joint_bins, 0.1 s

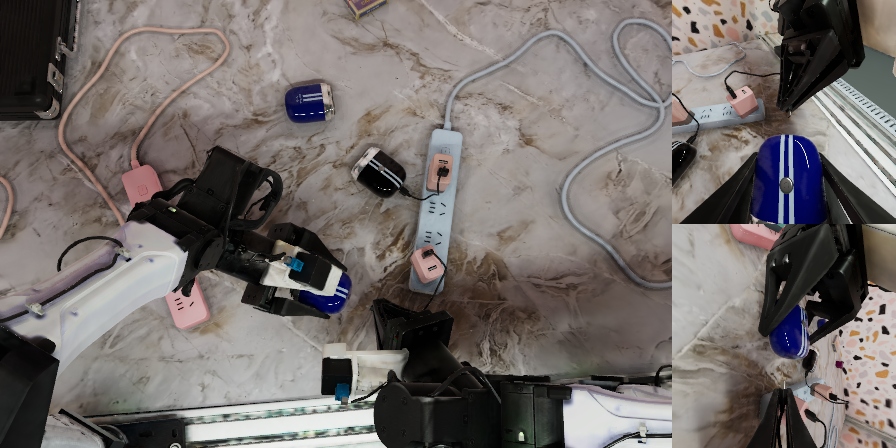R joints 83 68 29 -14 40 -24, 139 -53 96, 70 38 -61, 69 -12 72, 7. L joints -35 99 49 -24 59 71, 171 11 84, -37 -79 -48, -91 42 -1, 57. Camera 73 13 813, 24 -3 -97, -9 -100 1

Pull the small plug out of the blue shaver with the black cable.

125 123 124 129 120 120 0 134 134 137 116 126 137 45
